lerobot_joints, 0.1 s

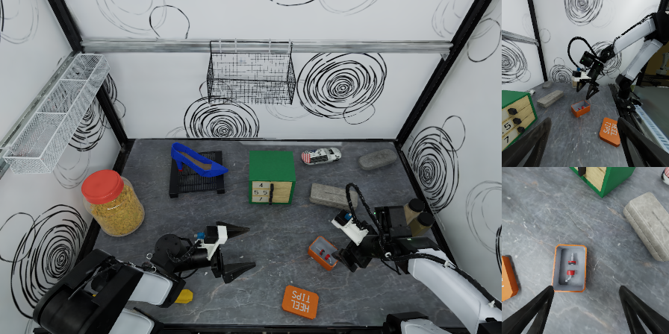R joints 4 63 30 -28 -22 -37, 245 -221 82, 42 40 -81, 73 -68 4, 89. L joints -26 82 7 82 54 -5, 186 61 194, 16 -98 8, -99 -16 0, 90. Camera -117 58 861, 64 -1 -76, 0 -100 1
{"right_j1.pos": 4.1, "right_j2.pos": 62.7, "right_j3.pos": 29.6, "right_j4.pos": -27.7, "right_j5.pos": -22.2, "right_j6.pos": -36.7, "right_grip.pos": 96, "left_j1.pos": -26.2, "left_j2.pos": 82.2, "left_j3.pos": 6.8, "left_j4.pos": 82.3, "left_j5.pos": 54.1, "left_j6.pos": -5.4, "left_grip.pos": 96}

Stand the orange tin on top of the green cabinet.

{"right_j1.pos": 6.6, "right_j2.pos": 53.3, "right_j3.pos": 17.7, "right_j4.pos": -14.5, "right_j5.pos": -26.2, "right_j6.pos": -27.4, "right_grip.pos": 95, "left_j1.pos": -26.2, "left_j2.pos": 82.2, "left_j3.pos": 6.8, "left_j4.pos": 82.3, "left_j5.pos": 54.1, "left_j6.pos": -5.4, "left_grip.pos": 97}
